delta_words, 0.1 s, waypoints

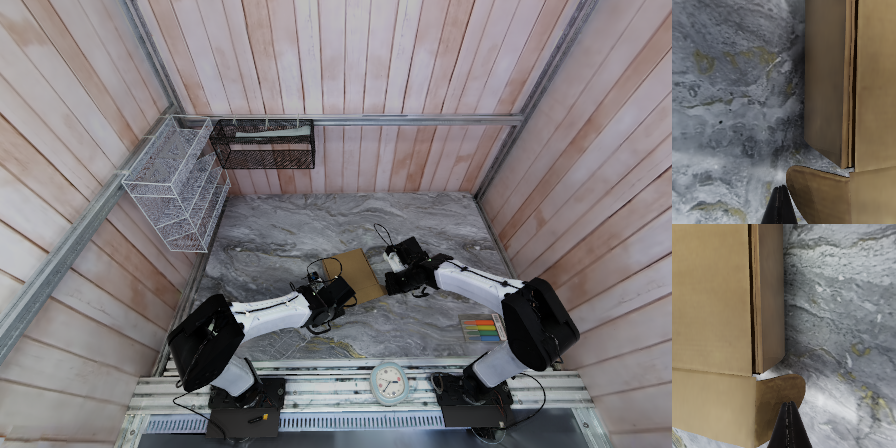R 165 817 407, -36 91 22, 91 29 30, 0. L -27 838 339, 10 92 38, 92 -23 31, 0. Camera 878, 0 77 64, 100 1 0

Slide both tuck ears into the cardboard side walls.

R left 11 down 18 near 9 tipright 2 L right 20 up 2 away 6 tipaway 1 cw 1 tipright 1
